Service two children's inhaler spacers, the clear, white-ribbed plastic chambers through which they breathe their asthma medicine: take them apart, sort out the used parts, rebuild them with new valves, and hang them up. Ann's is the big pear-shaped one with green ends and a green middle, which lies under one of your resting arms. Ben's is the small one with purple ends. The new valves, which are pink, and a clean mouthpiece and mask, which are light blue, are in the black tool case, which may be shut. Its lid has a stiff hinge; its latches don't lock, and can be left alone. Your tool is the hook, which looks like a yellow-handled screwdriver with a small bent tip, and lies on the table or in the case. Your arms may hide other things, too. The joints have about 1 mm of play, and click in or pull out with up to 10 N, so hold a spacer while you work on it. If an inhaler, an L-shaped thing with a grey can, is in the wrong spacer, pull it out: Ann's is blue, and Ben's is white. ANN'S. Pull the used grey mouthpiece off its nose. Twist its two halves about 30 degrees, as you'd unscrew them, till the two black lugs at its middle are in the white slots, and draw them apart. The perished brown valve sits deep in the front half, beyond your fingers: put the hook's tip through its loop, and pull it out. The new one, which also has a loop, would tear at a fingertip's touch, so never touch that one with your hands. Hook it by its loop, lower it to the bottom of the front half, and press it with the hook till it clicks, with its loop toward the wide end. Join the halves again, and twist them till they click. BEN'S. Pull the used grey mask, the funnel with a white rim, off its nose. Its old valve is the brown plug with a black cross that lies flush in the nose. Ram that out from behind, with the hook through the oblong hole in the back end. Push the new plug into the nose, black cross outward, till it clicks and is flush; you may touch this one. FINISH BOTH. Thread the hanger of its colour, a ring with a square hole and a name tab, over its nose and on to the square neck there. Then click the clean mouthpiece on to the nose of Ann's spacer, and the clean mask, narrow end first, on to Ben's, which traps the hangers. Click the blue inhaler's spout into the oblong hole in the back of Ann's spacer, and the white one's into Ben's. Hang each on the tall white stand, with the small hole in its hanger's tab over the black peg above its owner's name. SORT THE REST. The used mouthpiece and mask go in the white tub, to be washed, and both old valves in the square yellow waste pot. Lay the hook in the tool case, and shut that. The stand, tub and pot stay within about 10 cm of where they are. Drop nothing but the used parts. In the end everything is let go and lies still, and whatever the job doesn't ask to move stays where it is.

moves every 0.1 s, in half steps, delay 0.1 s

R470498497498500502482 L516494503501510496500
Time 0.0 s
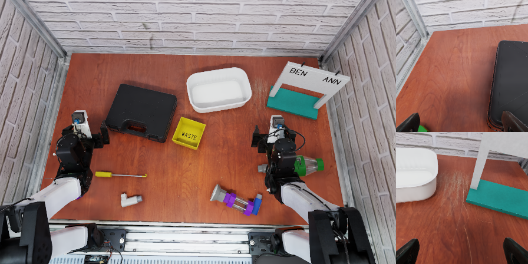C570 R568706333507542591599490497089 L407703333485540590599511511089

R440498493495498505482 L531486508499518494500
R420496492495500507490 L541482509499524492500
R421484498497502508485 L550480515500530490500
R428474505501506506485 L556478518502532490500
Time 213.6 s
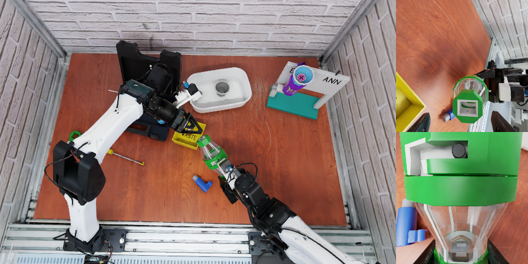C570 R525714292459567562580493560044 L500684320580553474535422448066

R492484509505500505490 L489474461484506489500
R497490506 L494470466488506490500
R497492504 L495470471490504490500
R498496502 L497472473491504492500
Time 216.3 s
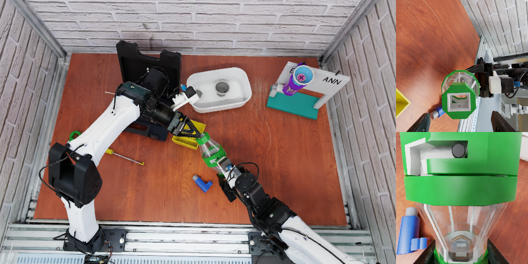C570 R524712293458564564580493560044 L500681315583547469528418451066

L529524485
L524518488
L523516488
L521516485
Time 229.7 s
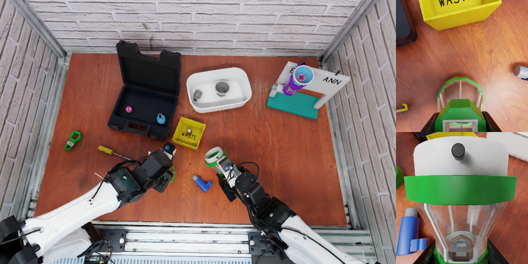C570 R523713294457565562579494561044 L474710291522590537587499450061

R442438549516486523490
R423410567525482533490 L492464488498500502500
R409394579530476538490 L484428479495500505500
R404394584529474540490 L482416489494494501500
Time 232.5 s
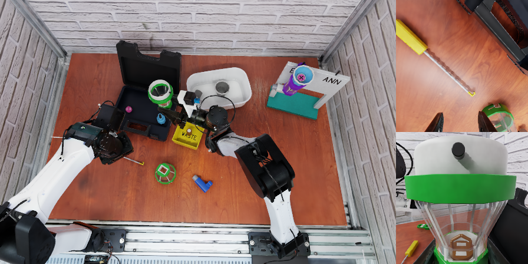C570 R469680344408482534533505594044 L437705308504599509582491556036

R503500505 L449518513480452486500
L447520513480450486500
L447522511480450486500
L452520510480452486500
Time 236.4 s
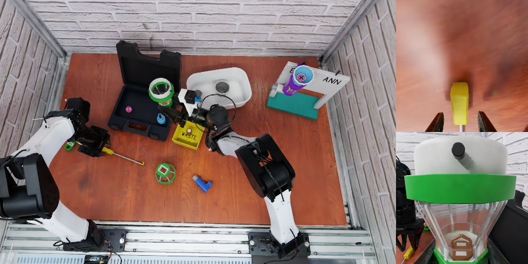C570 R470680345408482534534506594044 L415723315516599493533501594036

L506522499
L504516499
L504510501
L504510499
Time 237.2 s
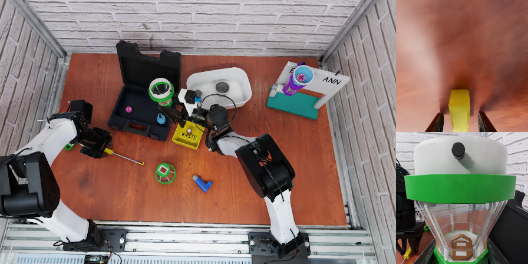C570 R470680345408482534534506594044 L416726315516599494534501594036

hold
hold
hold
hold
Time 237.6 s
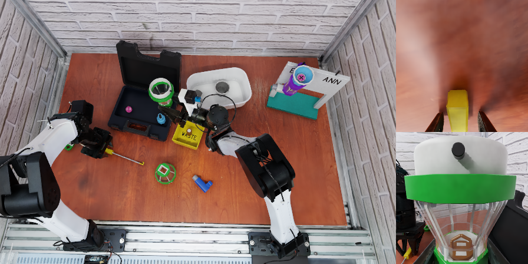C570 R470680345408482534534506594044 L416726315516599494534500594036

L498500498498500500464
L500500498498500500464
L500500498498500500486
L500498498498500500486
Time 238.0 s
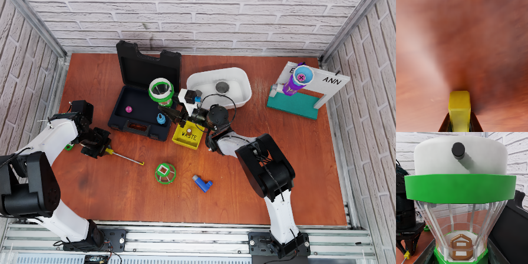C570 R470680345408482534534506594044 L416726315516599494534501594015

L500498500498500500486
L499468496
L499436492496500499490
L502402502506504503490
L503378515517510505490
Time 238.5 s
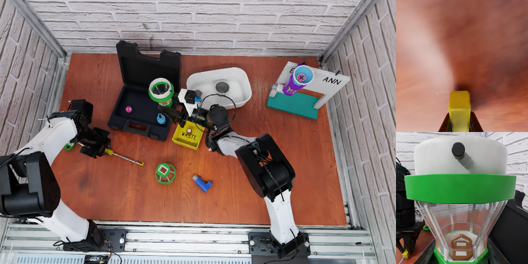C570 R470680345408482534534506594044 L416722314516598491534503594015

L505358519531518510490
L507350519538526513490
L511352518540530517490
L515352521541532520490
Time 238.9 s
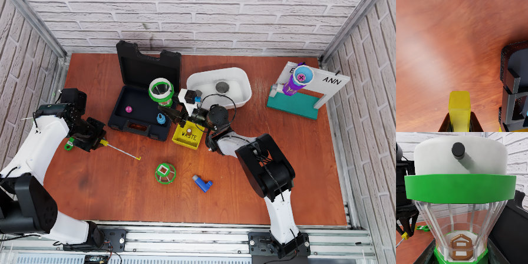C570 R470680345408482534534506594044 L418702318511599506543490590015

L520354524541534520490
L522352524543534520490
L526352525545532520490
L530350526545532520490
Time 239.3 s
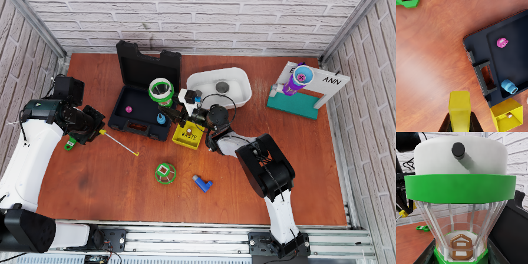C570 R470680345408482534534506594044 L423684322506597522557479580015

L536350527547532521490
L537350529549532521490
L540352527549530519490
L542350528551530519490
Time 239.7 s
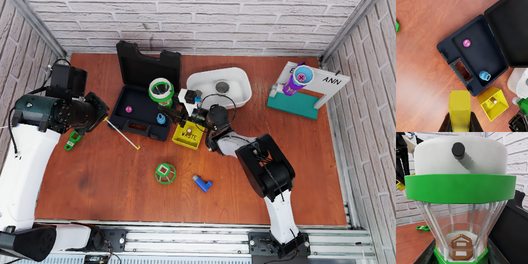C570 R470680345408482534534506594044 L432664326503592539571470564015

L543352530551530519490
L547360533551530521490
L548372537549530521490
L549382541547530523490
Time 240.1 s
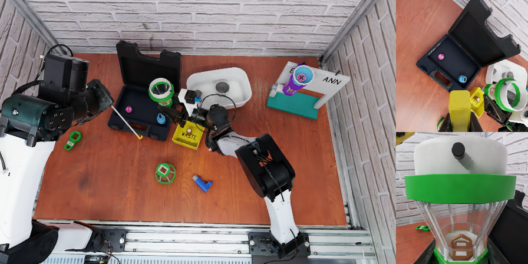C570 R470680345408482534534506594044 L443640329506579561584463540015

L549386543549530523490
L549384545551530523490
L551384546555530520490
L552380552560530517490
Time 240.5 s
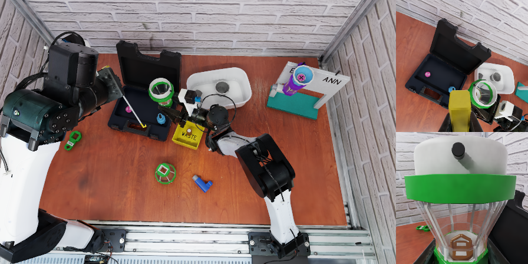C570 R470680345408482534534506594044 L451630333509570571592466522015

L551382554562530515490
L551380556565530514490
L549382556565530512490
L548386551565528510490
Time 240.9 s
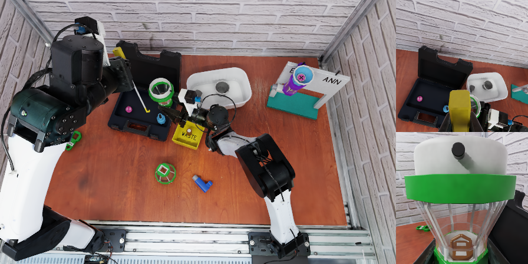C570 R470680345408482534534506594044 L460619339517553583596473498015

L542404546559528509490
L538420537554528508490
L532420528552526503490
L527412521553526501490
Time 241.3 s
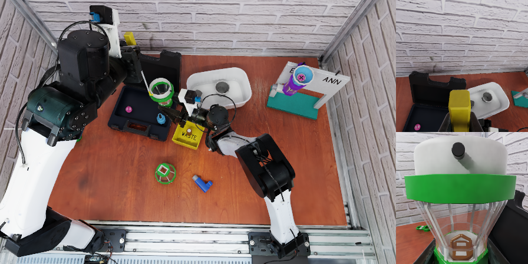C570 R470680345408482534534506594044 L465618346523544587597481484015

L518406513555524498490
L509400508556522496490
L502416498548516494490
L499424494542510493490
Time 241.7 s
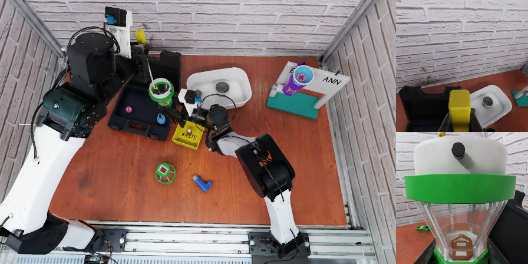C570 R470680345408482534534506594044 L469620350531536588595487472015

L498432487534508492490
L496434487532506492490
L494432487530504491490
L494432487528504491490
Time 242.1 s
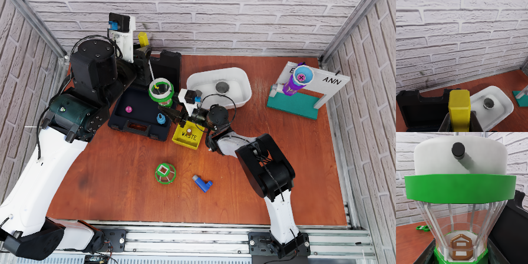C570 R470680345408482534534506594044 L470624350533533588595489469015

L494430487528504491490
L495434485528504491490
L495436485526504492490
L495430485526504492490
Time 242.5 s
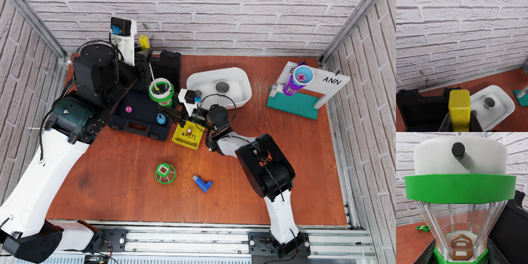C570 R470680345408482534534506594044 L470626350533533589595489469015

L494422487528504491490
L494422487526504490490
L494424487526504490490
L494422487526504490490
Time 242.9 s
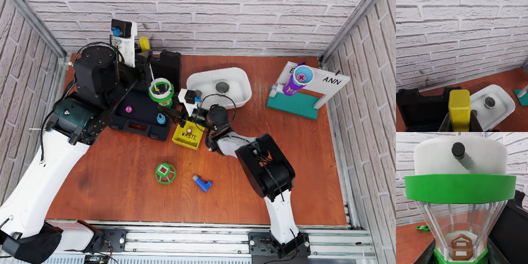C570 R470680345408482534534506594044 L470626349533533589594490469015

L494422487526504490490
L494428489524502492490
L495446495519502493490
L498472502511500496490
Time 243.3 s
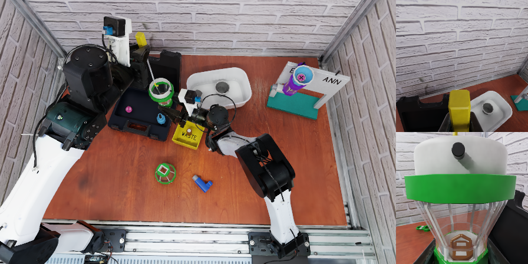C570 R470680345408482534534506594044 L469617347535523591594489466015

L501494506
L501508506
L501512506
L501512504
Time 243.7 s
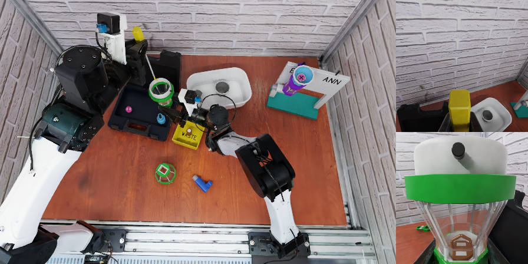C570 R470680345408482534534506594044 L469615347536520591593489466015

L501512504
L501510504
L501510504
L501510504
L501510504
L501510504
L502508502
L502506502
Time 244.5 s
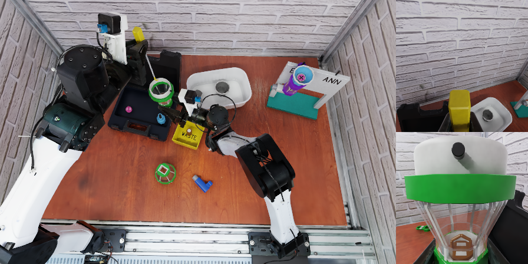C570 R470680345408482534534506594044 L469616348535520591593489466015

hold
hold
hold
hold
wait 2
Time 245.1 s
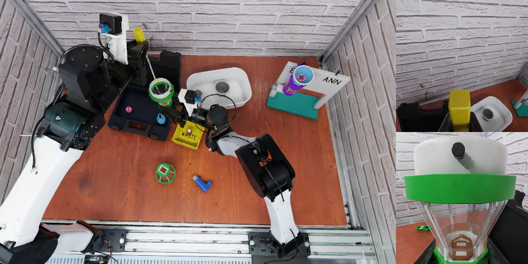C570 R470680345408482534534506594044 L469617348535521591594489466015

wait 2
L498516500502502500490
L494536501504502499490
L498562498
L500552490509504497490
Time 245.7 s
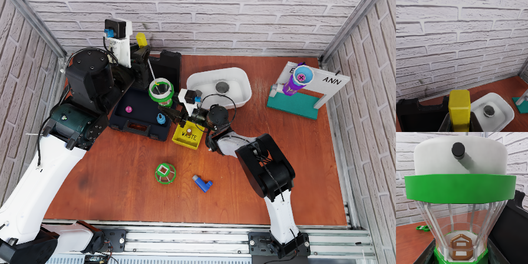C570 R470680345408482534534506594044 L469628349534527590594490467015

L501504484516504493490
L501480482520504491490
L501472482520502491490
L501484482516502493490
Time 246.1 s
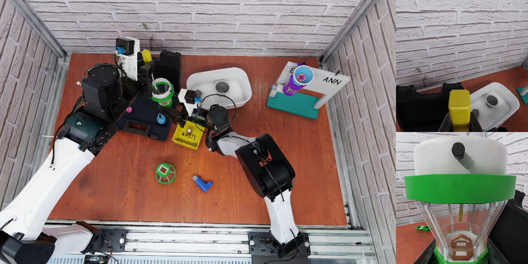C570 R470680345408482534534506594044 L469637348535527589594490466015

L503492484513502496490
L504492487511502496490
L502492486509502497490
L501482486511502498490
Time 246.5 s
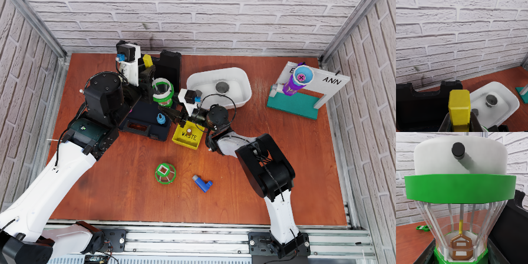C570 R470680345408482534534506594044 L470641348536526589593489466015

L501482486511502498490
L502488486509502497490
L502494486508502499490
L504498487506502499490
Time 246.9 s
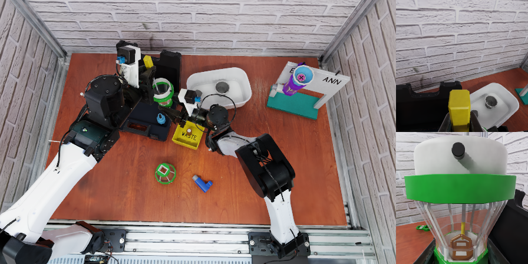C570 R470680345408482534534506594044 L470641348537524590593489465015

L502498486
L500496488
L498494487
L498494487
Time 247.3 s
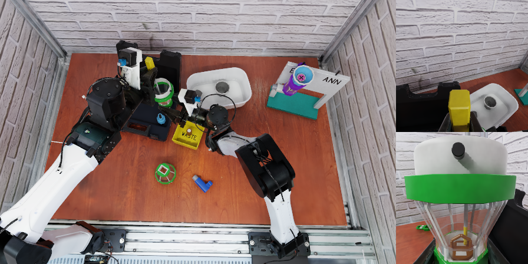C570 R470680345408483534534506594044 L471642347537523590593489464015

L498494487
L498494487
L498492487
L498494489
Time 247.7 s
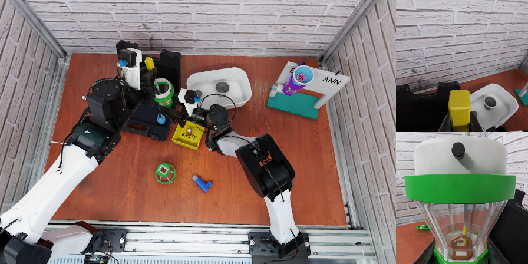C570 R470680345408483534534506594044 L471642347537523590593489464015

L497494493
L496496497
L498498500
hold
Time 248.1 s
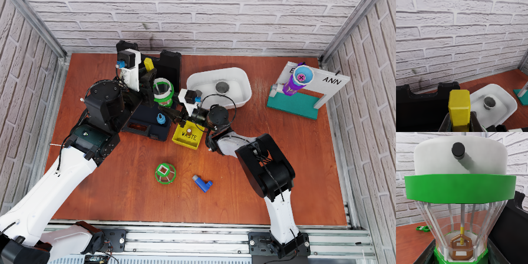C570 R470679345408482534534505594044 L471641346538522590593489464015

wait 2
L505500497
L510500492502498500490
L514498490
L518498491
L517496495
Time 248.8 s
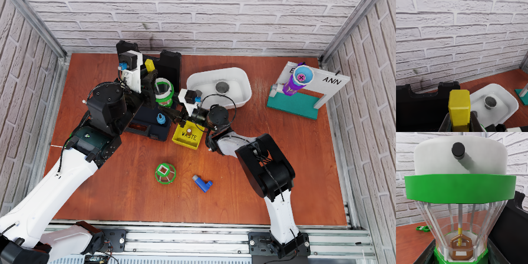C570 R470679345408482534534505594044 L471641345536522591593491465015

L513494498
L508486501
L504478503
L503468505
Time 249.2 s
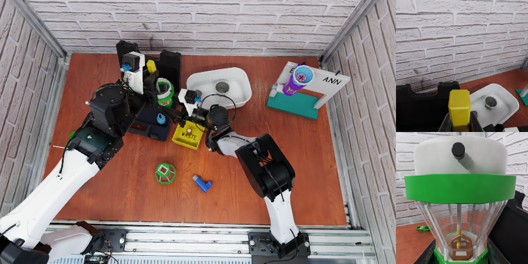C570 R470679345408482534534505594044 L472641344535522591594492466015

L501456506
L503444507503502494490
L501442508503502494490
R500504502 L498438512503502494490
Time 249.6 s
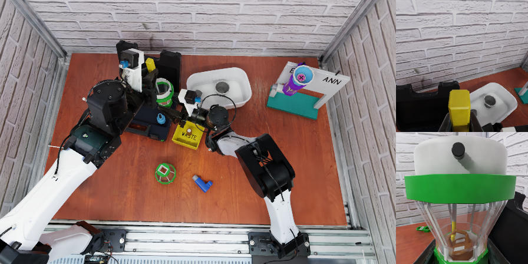C570 R470679345408481534534505594044 L472636344535523591594492466015

R500504502 L498446514
L499468514
L503490515
L507506516
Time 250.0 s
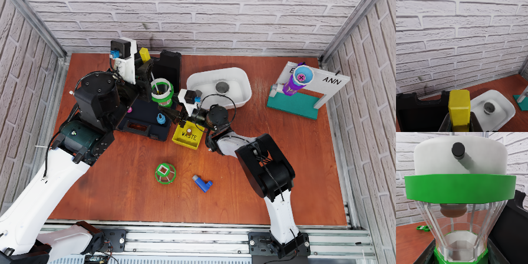C570 R470680345408482534534505594044 L471628344535521592594491467015

L507506516
L507498516
L507496516501504496490
L508492512503504494490
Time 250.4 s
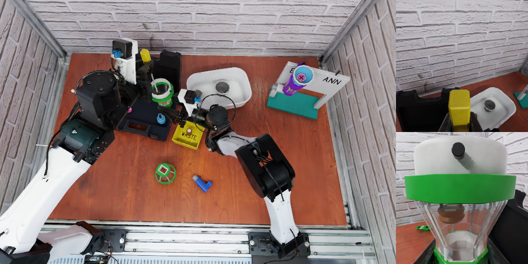C570 R470680345408482534534506594044 L471630345535523591594491466015

L507490507503502494490
L504486503505502495490
L502486502505500495490
L502488502
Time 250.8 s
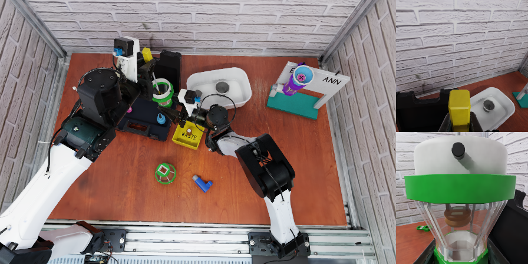C570 R470680345408482534534506594044 L471630346536523590593491465015

L500492502
L500496500
hold
hold
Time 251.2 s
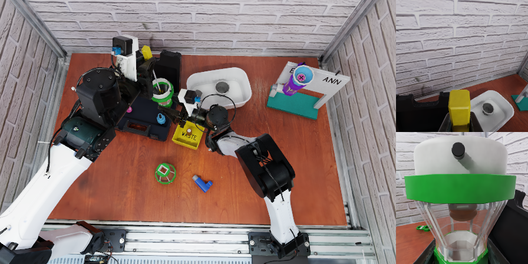C570 R470680345408482534534506594044 L472629346536521591593490465015

hold
hold
L494474501493500503490
L491444503489500504490
L489440502489500506490
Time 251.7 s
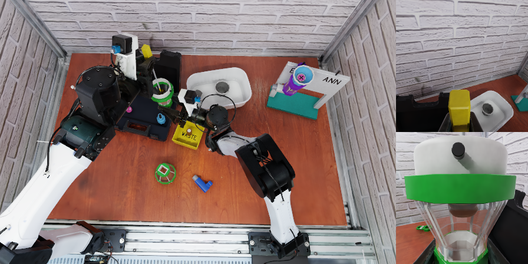C570 R470680345408482534534506594044 L472623347536521591593490465015

L487448492491500504490
L488470488489502506490
L492470490489502506490
L495480493491502504490
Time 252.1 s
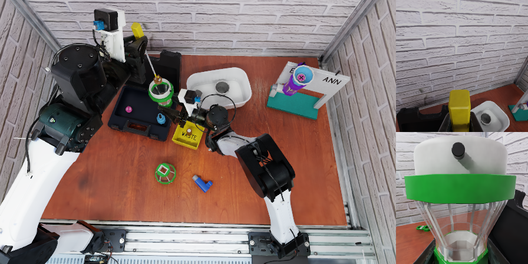C570 R470680345408482534534506594044 L470608346536517592593489466015

R522502512501504494490 L490494464491502504490
R544504524500508488490 L487512437489502506490
R563506534499512482490 L483512414489504506490
R551500521499508484490 L482500422493502505490
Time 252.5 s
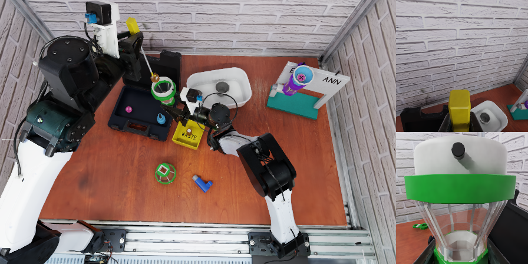C570 R475682350409486539539505592044 L468606341537520591593489465015

R551490511501504484490 L481494415
R552484505503502484490 L480506417497500506490
R560488507501502482490 L480522409495500507490
R544490502501500486490 L482520432495500507490
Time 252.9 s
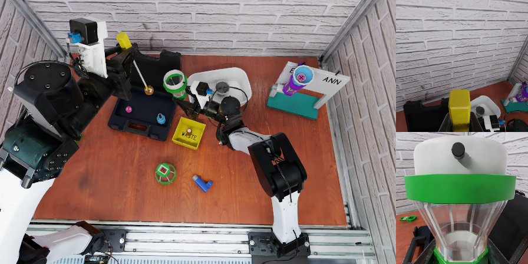C570 R484682355411493544544503590044 L466603328538518591592489463015

R550486507502502488490 L479526433497498508490
R552484505502502486490 L480538429497496508490
R559480509504502487490 L481554423494496509490
R543476500504500491490 L489556425499500506490
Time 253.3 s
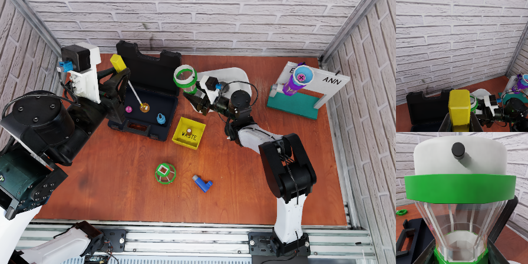C570 R493682360413498549549500587044 L465606317539519590592491462015

R522478490503496494490 L491562435504498503490
R500486480503492496490 L496558457
R492486476502490498490 L508562477506498499490
R492484478504492499490 L516564491509498497490
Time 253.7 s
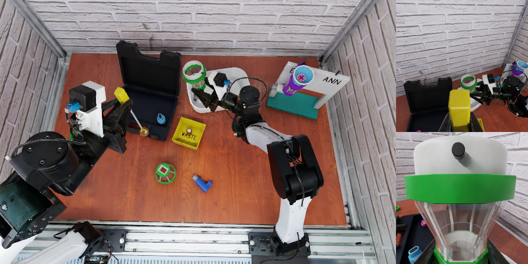C570 R498681362414500551551499586044 L465615308541519589591492460015

R492484478502492498490 L515562495509498497490
R493484481502494498490 L522556500509498497490
R495488485 L527550507511498496490
R494496491 L527550507511498496490
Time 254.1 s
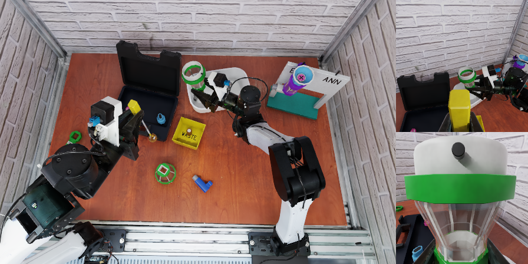C570 R497679360413499549549497587044 L469627308541518589591493459015

R497506495 L530556512509498497490
R498510500 L533556518509498497490
R500506502 L535556521506498499490
R500504502 L540564524
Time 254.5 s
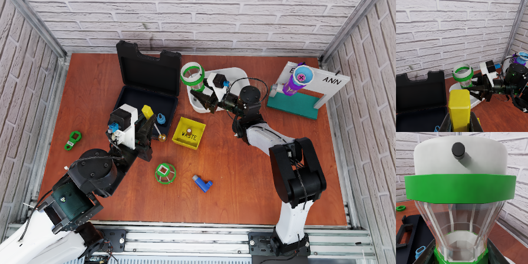C570 R497679359412499548548497588044 L475638311542516590591493459015

L542564524504500503490
L537556521
L539556521
L544556524506500503490
